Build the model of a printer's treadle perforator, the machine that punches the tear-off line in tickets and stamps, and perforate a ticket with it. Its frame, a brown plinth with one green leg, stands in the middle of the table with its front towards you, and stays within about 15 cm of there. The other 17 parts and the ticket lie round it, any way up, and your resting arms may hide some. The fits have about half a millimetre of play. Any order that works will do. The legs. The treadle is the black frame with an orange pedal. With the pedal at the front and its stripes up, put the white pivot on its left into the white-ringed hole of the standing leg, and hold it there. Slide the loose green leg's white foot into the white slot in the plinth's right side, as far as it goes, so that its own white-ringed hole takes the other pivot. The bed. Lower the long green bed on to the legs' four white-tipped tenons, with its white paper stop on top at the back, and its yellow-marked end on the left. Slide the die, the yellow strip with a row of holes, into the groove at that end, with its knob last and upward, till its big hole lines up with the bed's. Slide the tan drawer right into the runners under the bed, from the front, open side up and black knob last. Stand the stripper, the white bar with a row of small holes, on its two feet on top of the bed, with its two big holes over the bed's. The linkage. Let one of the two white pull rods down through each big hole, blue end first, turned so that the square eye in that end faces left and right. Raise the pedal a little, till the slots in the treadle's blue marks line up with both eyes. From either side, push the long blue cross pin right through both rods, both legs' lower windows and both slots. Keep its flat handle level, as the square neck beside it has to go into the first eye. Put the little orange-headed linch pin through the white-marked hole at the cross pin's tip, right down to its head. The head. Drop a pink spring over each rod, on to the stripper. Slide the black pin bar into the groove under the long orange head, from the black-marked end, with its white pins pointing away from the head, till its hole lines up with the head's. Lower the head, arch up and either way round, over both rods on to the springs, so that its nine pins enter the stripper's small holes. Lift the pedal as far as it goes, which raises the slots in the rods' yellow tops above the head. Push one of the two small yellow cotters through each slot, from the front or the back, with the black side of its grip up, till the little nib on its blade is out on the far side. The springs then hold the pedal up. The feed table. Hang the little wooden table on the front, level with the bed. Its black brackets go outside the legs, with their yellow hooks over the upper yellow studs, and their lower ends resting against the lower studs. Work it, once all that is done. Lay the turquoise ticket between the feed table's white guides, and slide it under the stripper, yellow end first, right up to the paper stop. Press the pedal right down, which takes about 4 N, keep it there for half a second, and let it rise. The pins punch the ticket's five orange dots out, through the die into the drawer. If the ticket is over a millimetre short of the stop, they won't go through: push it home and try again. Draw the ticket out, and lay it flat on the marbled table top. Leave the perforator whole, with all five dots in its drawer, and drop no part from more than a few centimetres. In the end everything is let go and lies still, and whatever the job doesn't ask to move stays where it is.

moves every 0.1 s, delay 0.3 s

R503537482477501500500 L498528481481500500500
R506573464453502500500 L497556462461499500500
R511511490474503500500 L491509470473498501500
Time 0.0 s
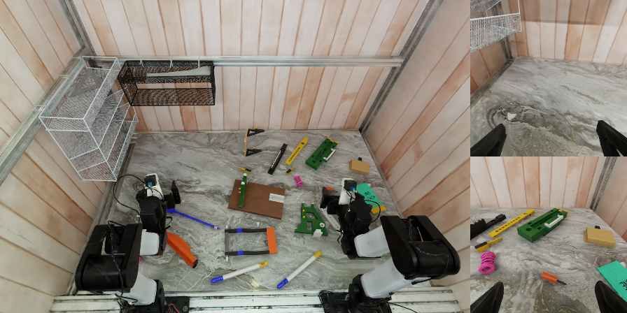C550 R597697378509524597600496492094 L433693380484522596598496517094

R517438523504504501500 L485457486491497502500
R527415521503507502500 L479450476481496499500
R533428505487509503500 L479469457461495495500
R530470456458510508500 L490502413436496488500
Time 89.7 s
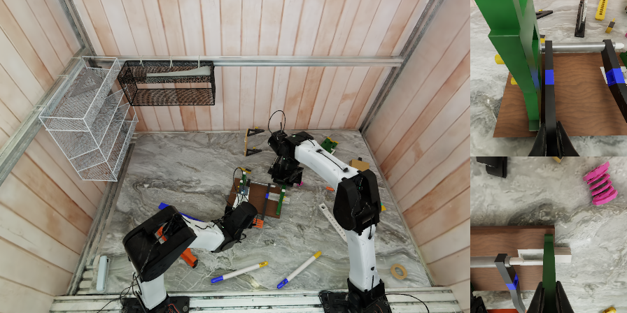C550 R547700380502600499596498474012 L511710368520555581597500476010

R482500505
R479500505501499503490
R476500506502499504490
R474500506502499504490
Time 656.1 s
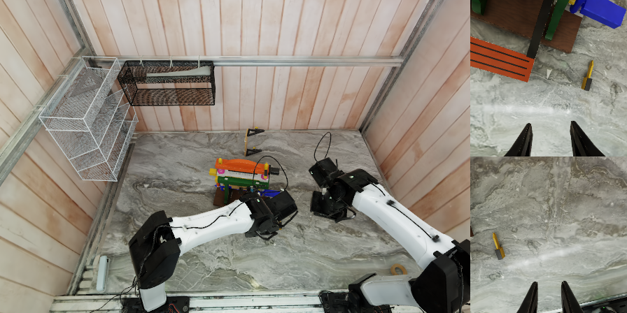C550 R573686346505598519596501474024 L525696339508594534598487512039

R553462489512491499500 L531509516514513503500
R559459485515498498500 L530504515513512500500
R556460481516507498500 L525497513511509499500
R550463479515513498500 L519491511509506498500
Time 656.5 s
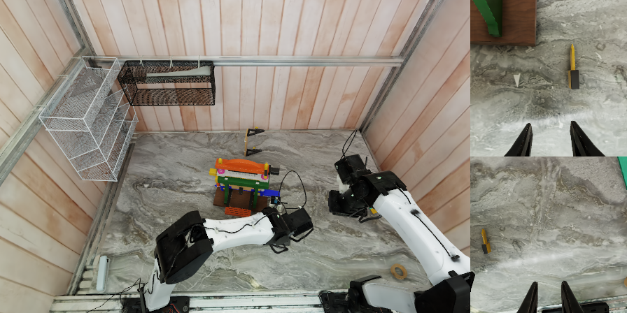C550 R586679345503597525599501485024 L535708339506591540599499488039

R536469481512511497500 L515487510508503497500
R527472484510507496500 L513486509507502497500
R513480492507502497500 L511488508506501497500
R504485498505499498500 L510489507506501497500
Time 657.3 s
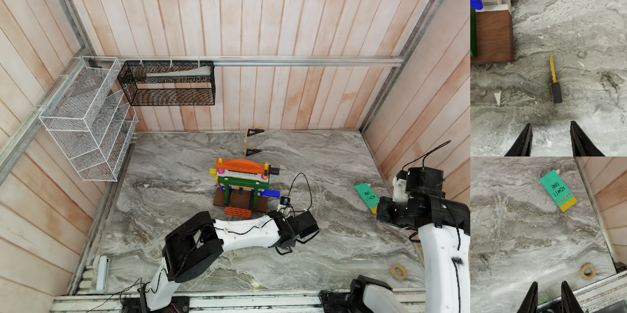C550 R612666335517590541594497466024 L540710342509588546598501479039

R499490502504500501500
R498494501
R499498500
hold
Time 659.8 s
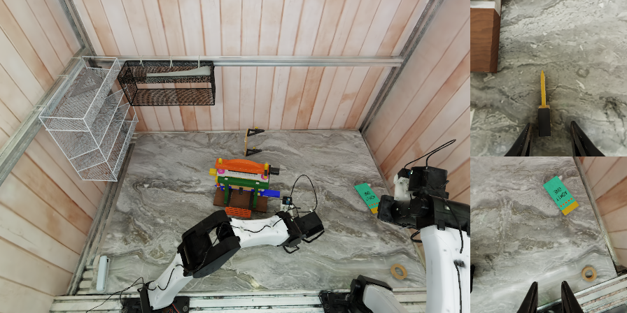C550 R611663336516588544595499467024 L545717347506587550599500489039

L495504502
L496503500
L498502499
L498502498
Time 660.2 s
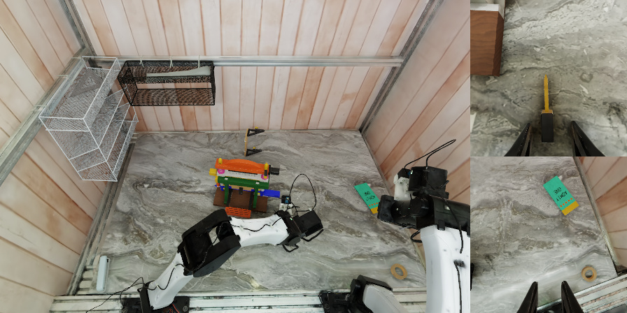C550 R611663336516588544595499467024 L544718348505586550600500491039

L498502498
L498502498
hold
hold
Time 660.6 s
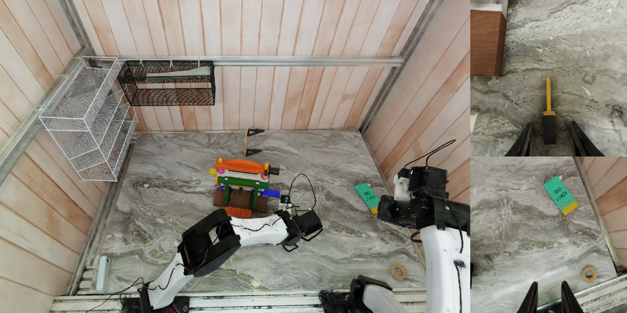C550 R611663336516588544595499467024 L544718349504586550600500492039

hold
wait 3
L500501499499501500474
L500501499499500500474
L501501498498501500487
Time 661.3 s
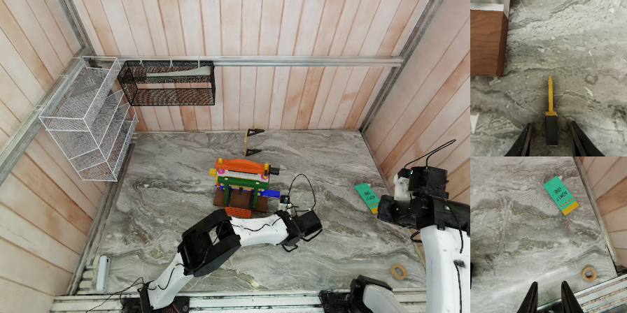C550 R611663336516588544595499467024 L544718349504586551600500492039

L501501498
L501501498
L501501498
L501501498498500500487
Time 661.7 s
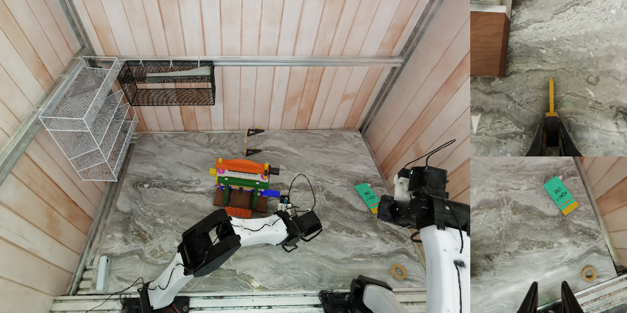C550 R611663336516588544595499467024 L543718349503586551600501492014

L501500498498500500487
L501500498499500500491
L501500498499501500491
L501500499499500500491
hold
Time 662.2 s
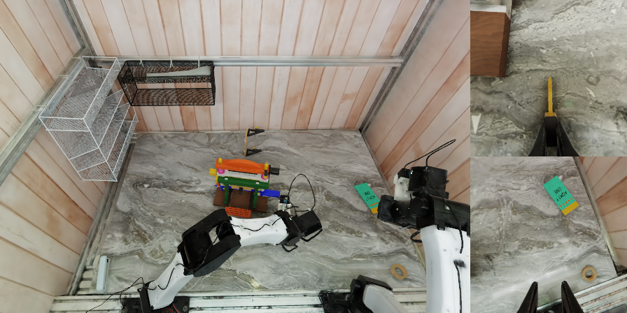C550 R611663336516588544595499467024 L543718349503586551600501492010

hold
L500491500
L500482500
L500474501
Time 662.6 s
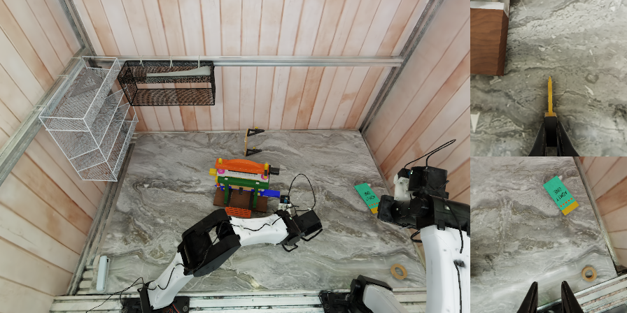C550 R611663336516588544595499467024 L543718348503587550600501492010

L501467504503500499491
L503469506505499498491
L503473507506499497491
L503475508506499496491
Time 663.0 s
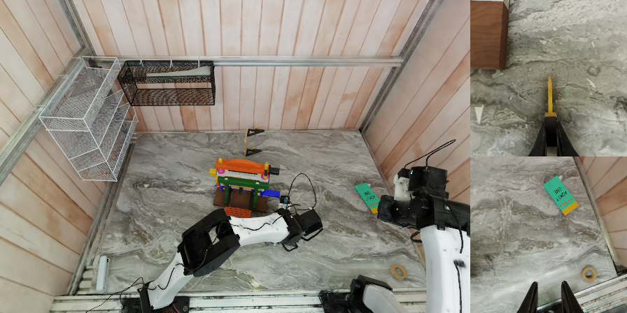C550 R611663336516588544595499467024 L543717347502589546600503491010

L504475509507499496491
L505475509507499495491
L505475509507499495491
L505476510507499495491
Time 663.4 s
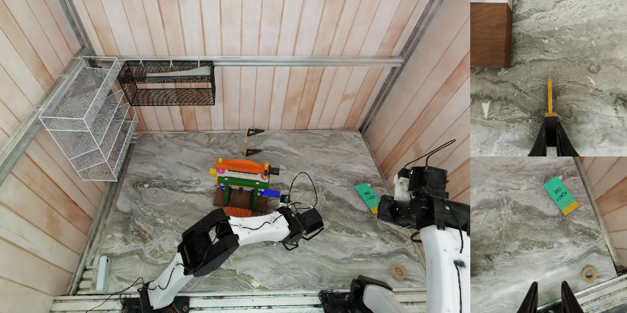C550 R611663336516588544595499467024 L542716346500590544599504491010

L505478509507499496491
L504486507505499497491
L503495505503499499491
L501501503
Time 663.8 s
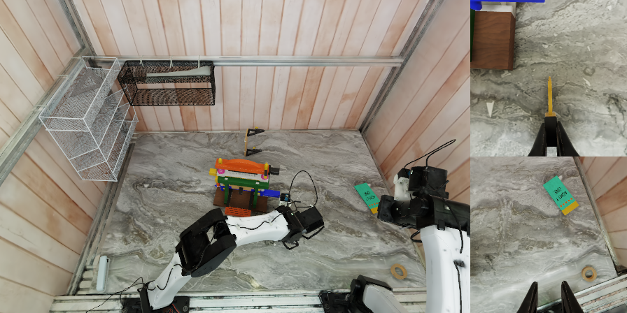C550 R611663336516588544595499467024 L542712347502589546600502491010

L501502501
L500503500
L500504499
L500504499
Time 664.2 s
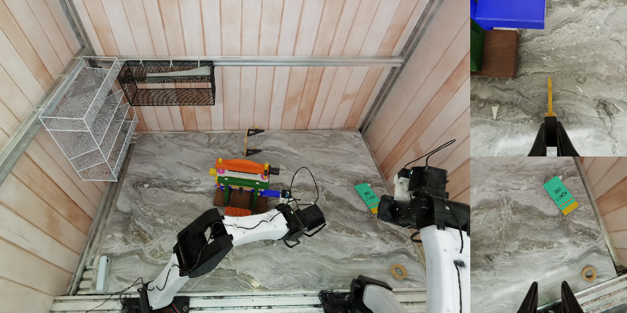C550 R611663336516588544595499467024 L543709349503587550600501492011

L500504499
L500504499
L500504499
L500504500
L499504500
L496506491497503503491
L494508482495506506491
L490509476494508509491
L486511470492510511491
L482511468491510513491
L479509469490510513491
L478505470490510513491
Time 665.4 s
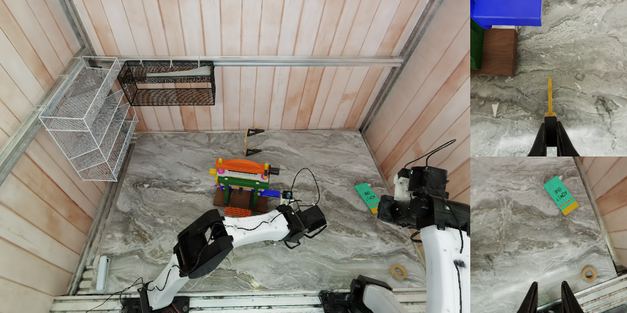C550 R611663336516588544595499467024 L543709347503587549599503489011

L477504470490510512491
L476501470490510512491
L476498470490510511491
L475494471490510511491
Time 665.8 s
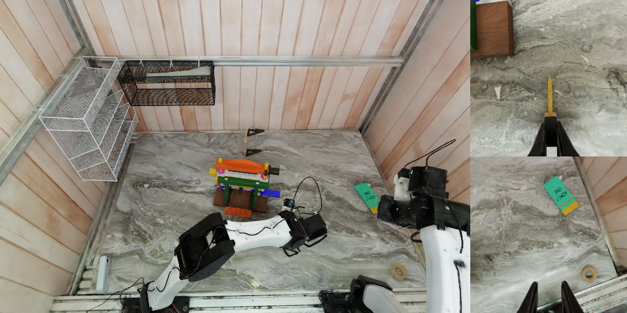C550 R611663336516588544595499467024 L540712340497590544597512481011

L473492470490510511491
L469492468489510513491
L465492466488511515491
L461490465487512516491
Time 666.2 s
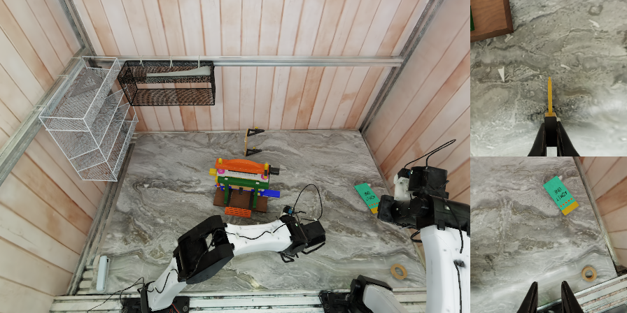C550 R611663336516588544595499467024 L536713333492592538594520473011

L458488463486513517491
L456485463486513517491
L455483464486513516491
L453481466486513516491
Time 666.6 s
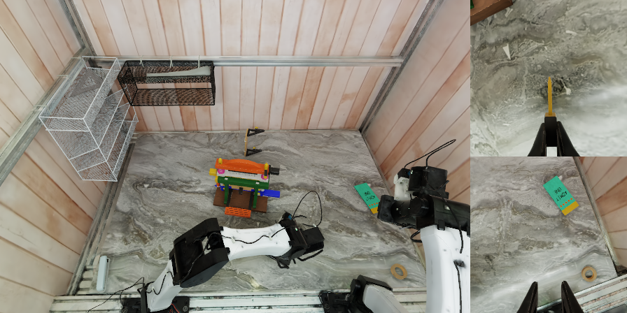C550 R611663336516588544595499467024 L530711326486593532589527462011

L452479468485513516491
R490506500498495501500 L451477470486512516491
R480512499497490502500 L451476471486512515491
R464522499496479504500 L448474473486512515491
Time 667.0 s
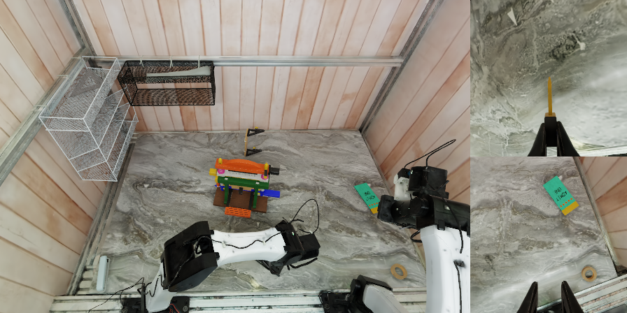C550 R611663336516588544595499467024 L521707318478594526580532450011

R452529498494471506500 L447472476486512514491
R442528501496462505506 L446469480486512511491
R436525505497457504506 L445467483487512509491
R433521508500453503506 L442463489489509505491
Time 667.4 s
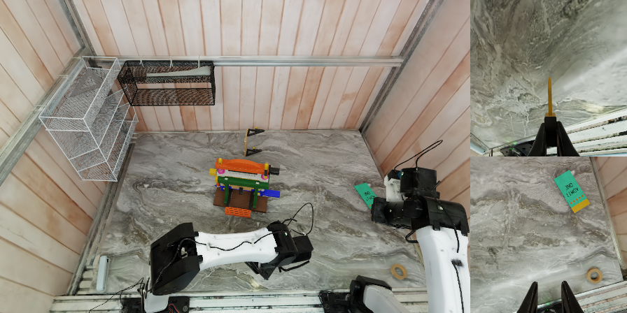C550 R605667336509590543598501479024 L512700313473594521571534438011

R432518511502452503500 L440460495491505502491
R430514513505452503500 L445460507497500494491
R427511514507452503500 L453462515501496488491
R422508514508453504505 L462462530508491482491
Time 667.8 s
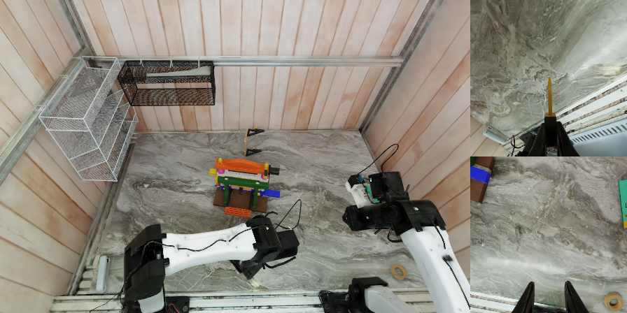C550 R585675337487591539597504523032 L500689311474595517564530430011

R419506512509454504505 L470463542513487479491
R417506511509458504505 L478469547515485482491
R416503512510461505500 L487473549516485484491
R419503512509466505500 L499477550515487485491
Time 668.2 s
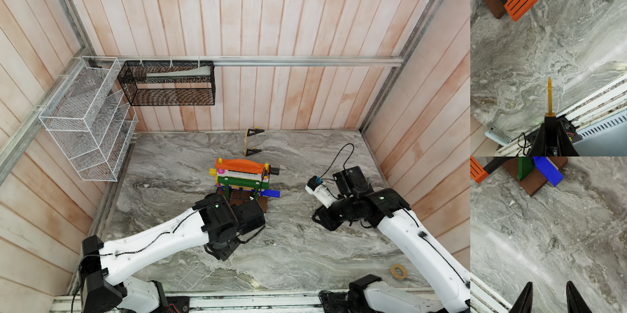C550 R563680341469590529575505566036 L488674320491597522576521438010

R423505512508469504500 L505478552515487485491
R431509511508474502505 L509481555514487485491
R438511512507478502505 L511485557512487486491
R447509513507483502500 L511496557508487489491
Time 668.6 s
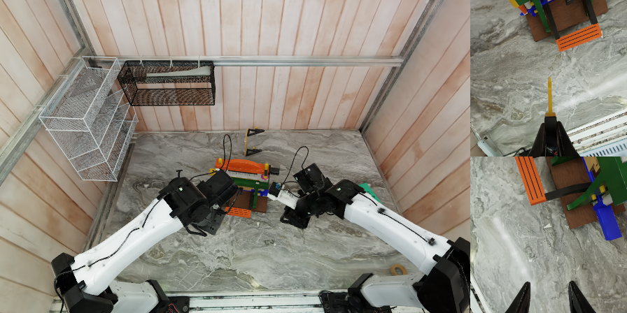C550 R538686344458589518544502590039 L482666335501593536589516457010

R454508516507487502500 L511503555504488490491
R463505514507491502500 L512506547502490490491
R470504512506494502500 L514506541502492490491
R481501508505496501500 L515505532502495490491
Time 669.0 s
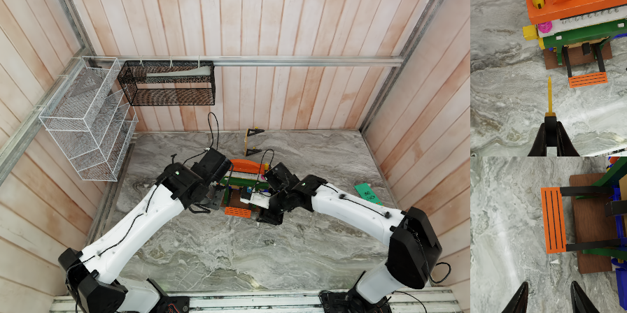C550 R520691348455588513524498597044 L483663352503589545596510473011

R488498505503497501500 L515503527502496491491
R493497501502497501500 L512501518502498492491
R495497500 L509499511502499493491
R496498499 L507497505502500494491
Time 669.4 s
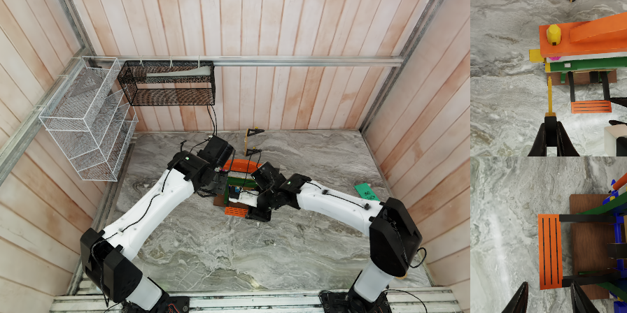C550 R512694352453587514520494598044 L484667364502589545598506482011

R496498499 L506497504501500495491
R496498498 L505498503501500496491
R497499498 L505498502501500496491
R499500497 L504498502501500496491
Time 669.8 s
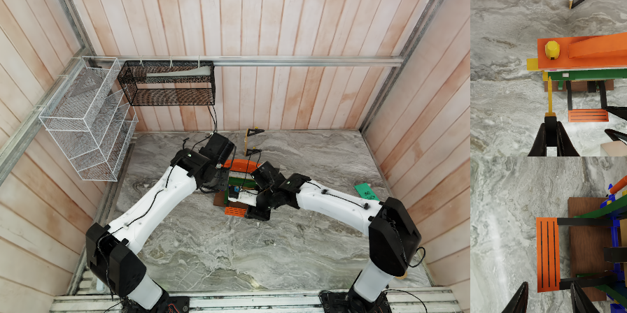C550 R512693353453587515519493598044 L486667367504589546599504484011

L503498502
hold
hold
hold
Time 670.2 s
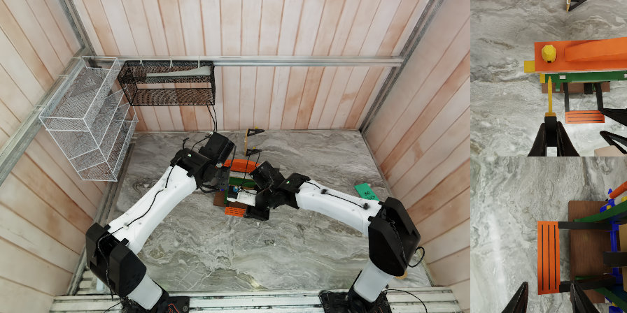C550 R511693353452587515517492598044 L487667367506588547599501484011

hold
hold
R495509500
R492516501
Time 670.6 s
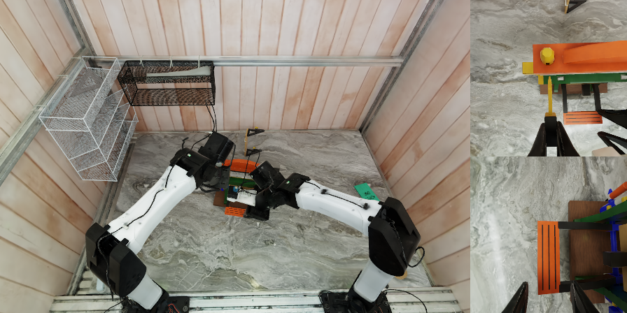C550 R511693352452587515517492598044 L487667368508588547599500484011

R489520502
R489517504
R491513504
R493511504
R495509503
R497508502501502500494
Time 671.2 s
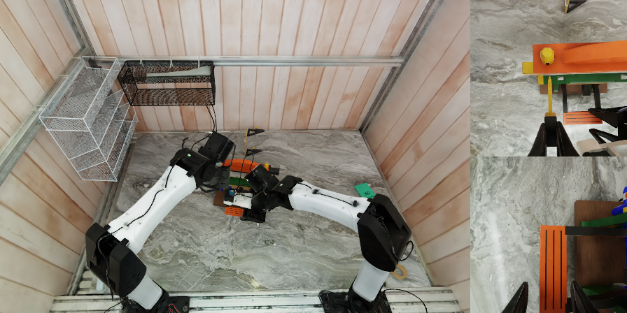C550 R508698352453587513515493599044 L487667368508588547599500484011

R499506501500502500494
R501506501500502500488
R502505502500502500490
R502505501500502500493
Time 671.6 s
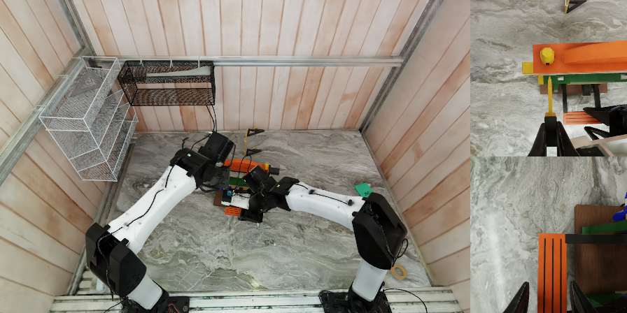C550 R506700353452587514515493599040 L487667368508588547599500484011

R502505499
R502505499
R502504499
R502503499
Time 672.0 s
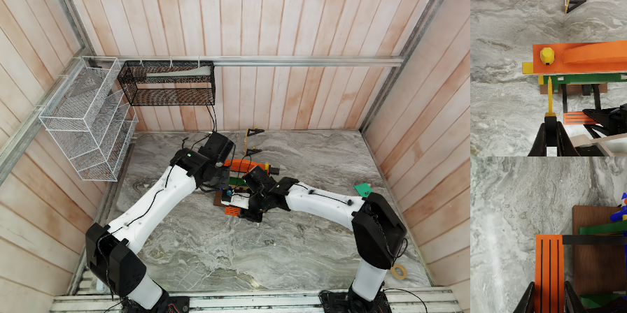C550 R506700354452586515516492598029 L487667368508588547599500484011

R502502499
R501502499
R501501499499501499494
R501501499499501499494
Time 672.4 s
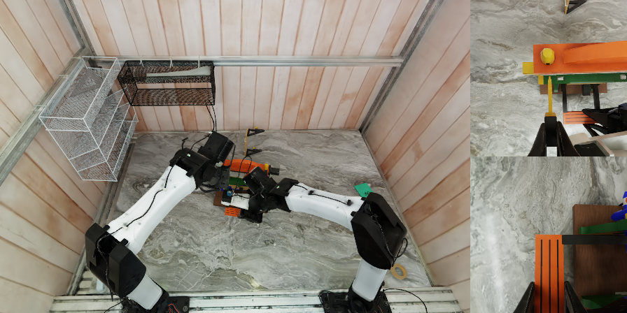C550 R506701354452586515516492598029 L487666368508588547599500484011

R502501499499500499494
R502501499499500499504
R501501499
hold
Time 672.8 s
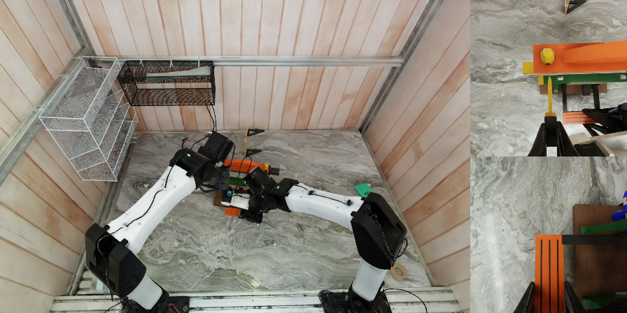C550 R506701354452586515516492598029 L487666368508588547599500484011

hold
R501501499
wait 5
R502498500
R502495501
R502493501
R502490502
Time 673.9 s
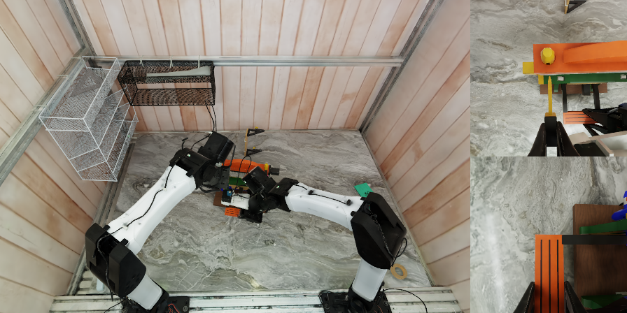C550 R506701354452587515517492598029 L487666368508588547599500484011

R502491501
R502492502
R502493502
R502493502
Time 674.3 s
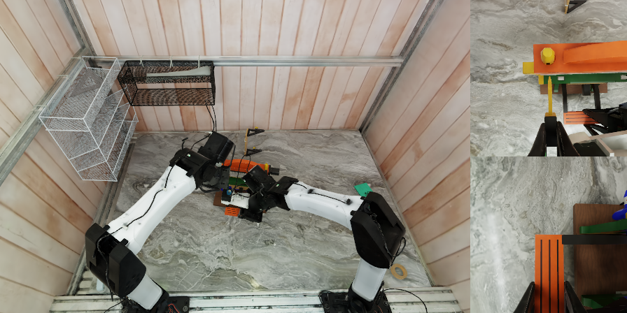C550 R506700354453587514517494598029 L487666368508588547599500484011

R502493502
R502493502
R502493501
R501494501
R501494501
R501494501
R501494502
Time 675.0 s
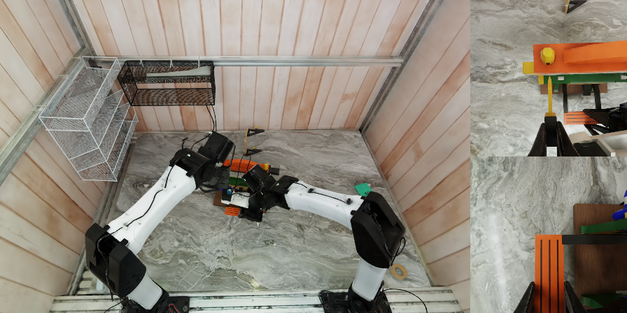C550 R506700354453587513517494598028 L487666368507588547599500484011

R501494502
R501495502
R501495501
R501495501
R501495501
R501495501
R500495500
R500496500
R500496500
R500496501
R500496500
R500496500
R500496500
R500496501
R500496500
R500497500
R500497500
R500497500
R500498500
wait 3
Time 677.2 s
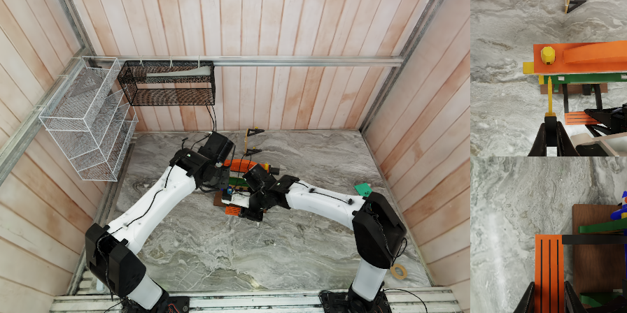C550 R506699354453587513516494598029 L487667368507588547599500484011

hold
hold
hold
hold
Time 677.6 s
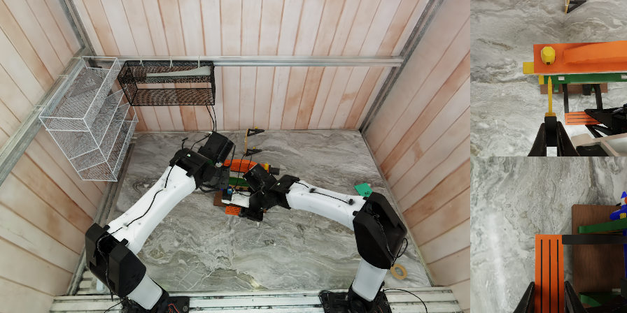C550 R506698354453587514516493598029 L487667368507588547599500484011

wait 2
L500501502
L500501505501500500491
L501502508502500500491
L501502510503500500491
L501502510503500500491
L502501510
L502500509
L502500508
L502501507
L502501507
